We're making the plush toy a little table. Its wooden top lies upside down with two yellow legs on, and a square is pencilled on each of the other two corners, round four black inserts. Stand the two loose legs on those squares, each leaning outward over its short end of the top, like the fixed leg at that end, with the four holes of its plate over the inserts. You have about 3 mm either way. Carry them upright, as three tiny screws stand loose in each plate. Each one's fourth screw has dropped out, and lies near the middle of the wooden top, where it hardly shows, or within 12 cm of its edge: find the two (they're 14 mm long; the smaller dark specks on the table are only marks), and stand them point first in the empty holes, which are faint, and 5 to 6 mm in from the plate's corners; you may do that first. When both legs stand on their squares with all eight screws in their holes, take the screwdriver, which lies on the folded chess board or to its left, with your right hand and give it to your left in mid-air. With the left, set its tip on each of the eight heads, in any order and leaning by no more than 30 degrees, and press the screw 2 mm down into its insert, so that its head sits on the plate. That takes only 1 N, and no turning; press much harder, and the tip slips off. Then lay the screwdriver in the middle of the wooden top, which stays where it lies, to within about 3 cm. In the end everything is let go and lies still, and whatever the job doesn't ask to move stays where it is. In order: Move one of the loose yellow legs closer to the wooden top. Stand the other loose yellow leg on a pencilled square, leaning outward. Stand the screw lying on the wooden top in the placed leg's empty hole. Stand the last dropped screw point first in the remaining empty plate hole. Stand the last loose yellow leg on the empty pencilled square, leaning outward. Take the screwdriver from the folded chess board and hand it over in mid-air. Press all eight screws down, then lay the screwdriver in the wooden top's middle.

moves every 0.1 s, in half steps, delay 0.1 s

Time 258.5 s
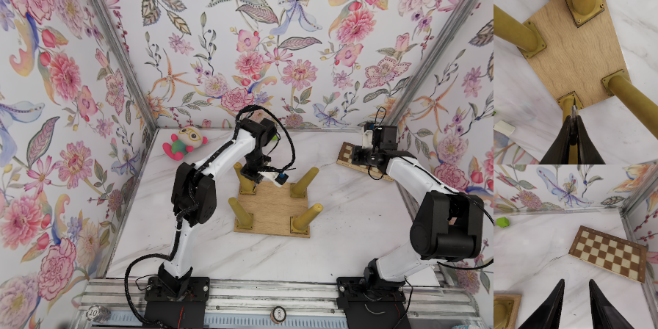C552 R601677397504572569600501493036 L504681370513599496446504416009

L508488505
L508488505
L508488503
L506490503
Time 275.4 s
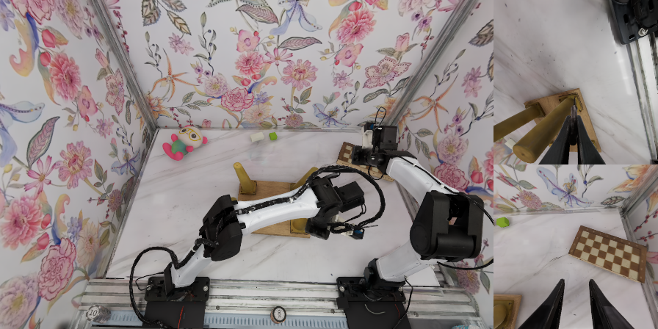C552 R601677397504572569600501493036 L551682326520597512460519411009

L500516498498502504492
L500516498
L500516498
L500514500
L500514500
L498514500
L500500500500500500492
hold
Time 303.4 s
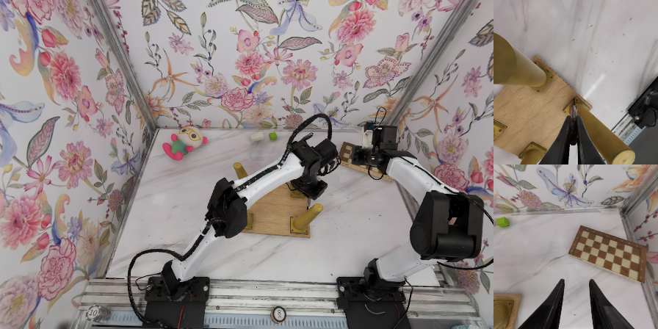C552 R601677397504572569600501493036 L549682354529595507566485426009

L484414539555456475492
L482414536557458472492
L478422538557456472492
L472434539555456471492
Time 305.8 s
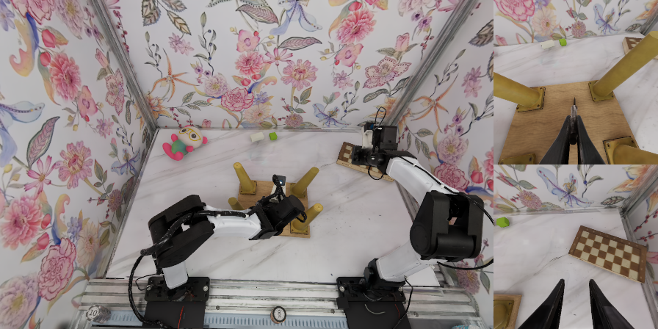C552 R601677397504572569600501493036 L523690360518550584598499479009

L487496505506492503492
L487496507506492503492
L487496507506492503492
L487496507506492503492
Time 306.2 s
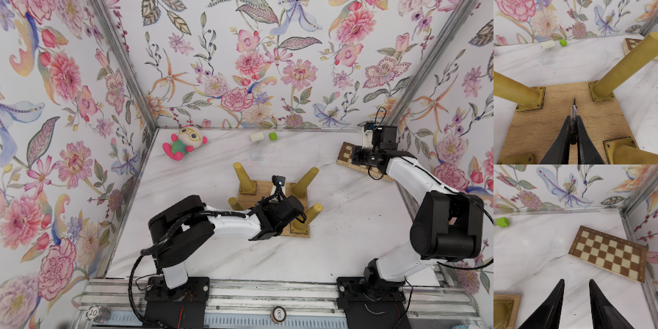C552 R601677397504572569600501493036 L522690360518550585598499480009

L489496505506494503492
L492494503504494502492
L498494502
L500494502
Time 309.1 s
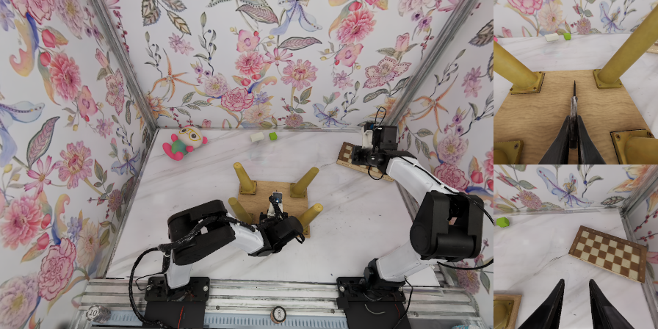C552 R601677397504572569600501493036 L521703354514544588599498485010

L485540486493504507500
L485532488493504507500
L487526489493504505500
L487524489493502505500
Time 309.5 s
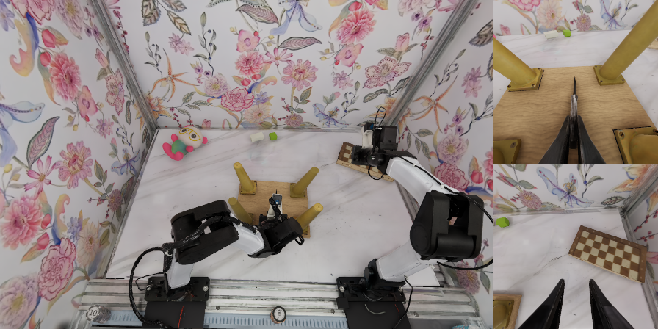C552 R601677397504572569600501493036 L521705353514545588599499484010

L487524489493502505500
L487524491493502505500
L489522491495504508500
L491518493495502506500
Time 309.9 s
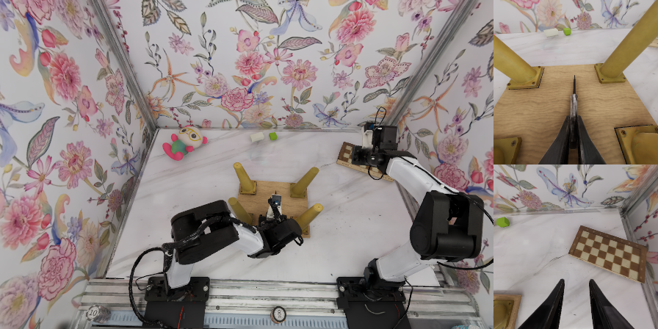C552 R601677397504572569600501493036 L520706353514546588599499484010

L494512495
L498506498
hold
hold
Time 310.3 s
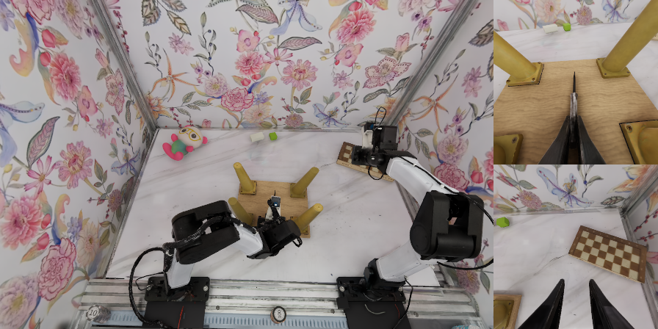C552 R601677397504572569600501493036 L519708352514548587599501483010

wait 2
L502496500
L502496500
L502496502
L502496502
L502496502
L502496502
L502496502
L502496500
L502496502
L502496502
hold
L502496502
L502496502502500498518
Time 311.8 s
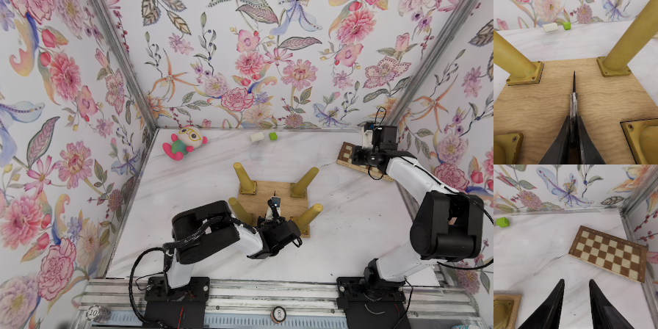C552 R601677397504572569600501493036 L519708352514548586599501483010

L502496500502500500518
L502496500502500500511
hold
hold
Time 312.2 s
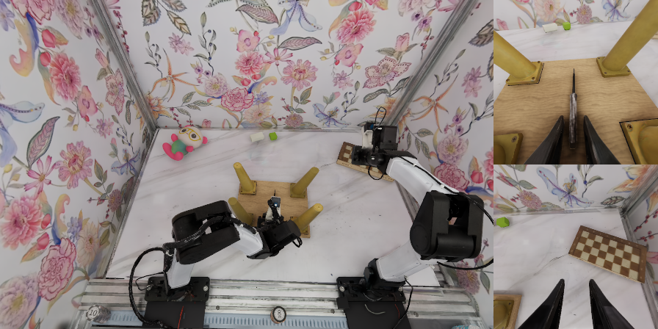C552 R601677397504572569600501493036 L519708352514548587599501483028

hold
hold
hold
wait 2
L492480497497502506500
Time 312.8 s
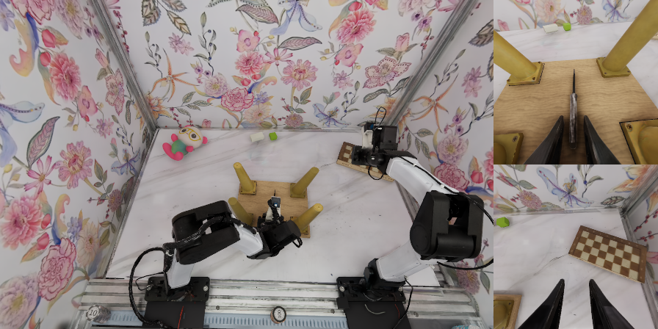C552 R601677397504572569600501493036 L519708352514548587599501484028

L483460494493502513500
L481440494488502515500
L482426498487502513500
L476422502478504514532
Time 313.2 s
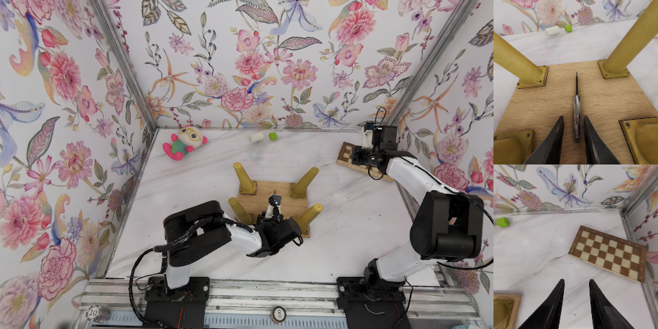C552 R601677397504572569600501493036 L518702351512549586599505483028

L461428504468504519532
L449418507464502518517
L447408503460504516500
L448396501463506512500
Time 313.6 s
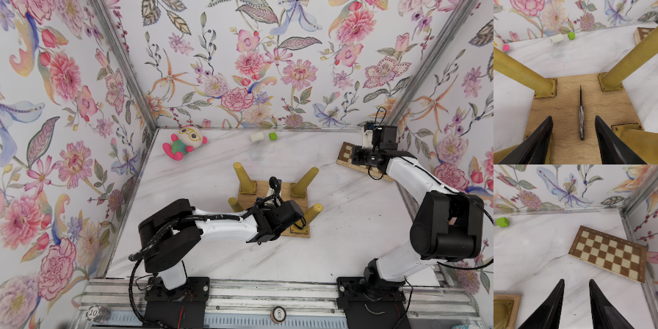C552 R601677397504572569600501493036 L516686355510557582599505484060

L447390503463506508500
L455388509472504501500
L463390512480502496500
L472434501484504498500
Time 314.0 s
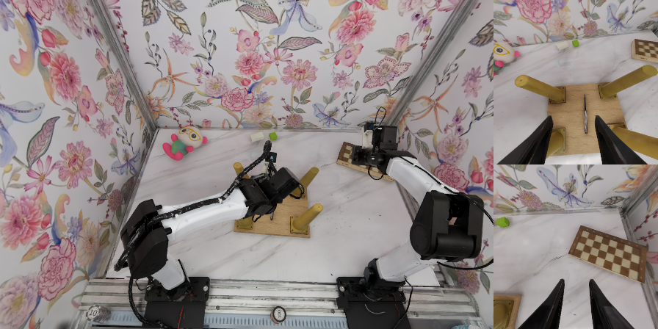C552 R601677397504572569600501493036 L511665360510564576599502485060

L479474490486506501500
L482502482487506505500
L486504484490504503500
L489500489492504499500
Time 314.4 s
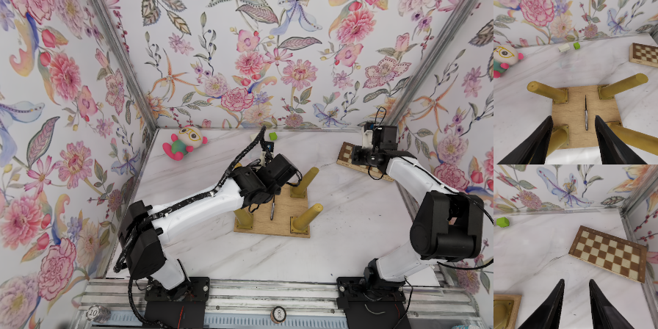C552 R601677397504572569600501493036 L509659360511567574599501485060

L491496491494504497500
L493494493
L494494495
L496500498
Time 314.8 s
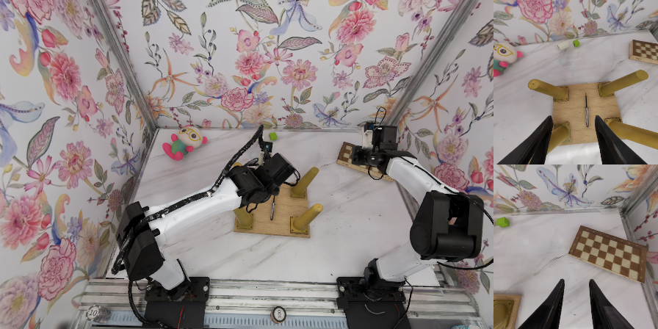C552 R601677397504572569600501493036 L508658359512568572599500483060

L498506500
L498506500
L498506500
L498506500
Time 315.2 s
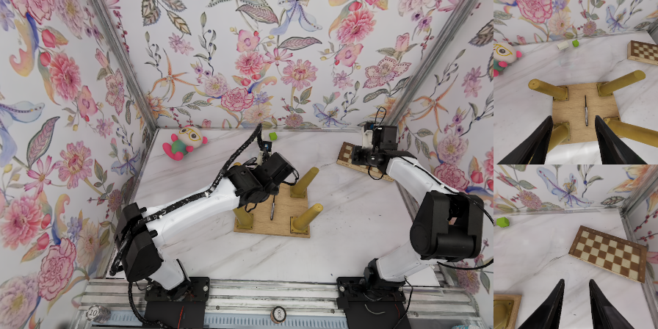C552 R601677397504572569600501493036 L508658359513569572598500483060

L500506500
hold
hold
hold
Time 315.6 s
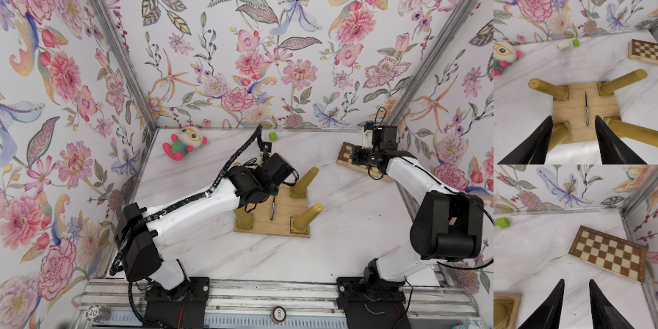C552 R601677397504572569600501493036 L508659359512569571598500483060

hold
hold
hold
hold
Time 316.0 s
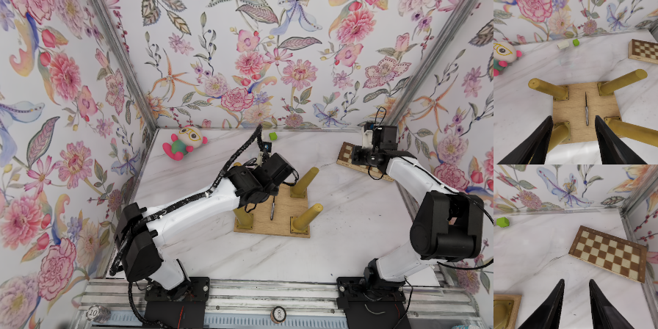C552 R601677397504572569600501493036 L508659359512569571598500483060

hold
hold
hold
hold
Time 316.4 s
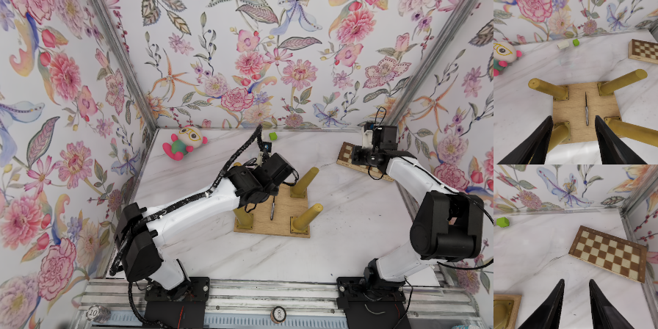C552 R601677397504572569600501493036 L508659359512569571598500483060

hold
hold
hold
hold
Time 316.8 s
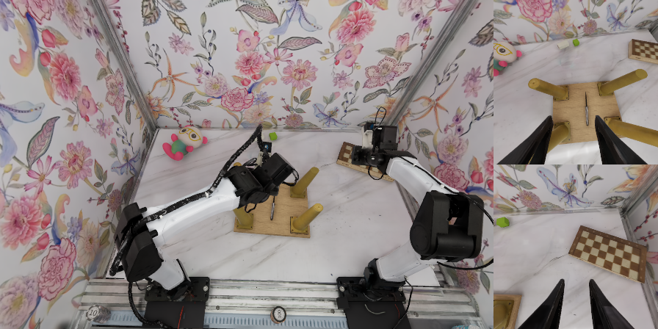C552 R601677397504572569600501493036 L508659359512569571598500483060

done
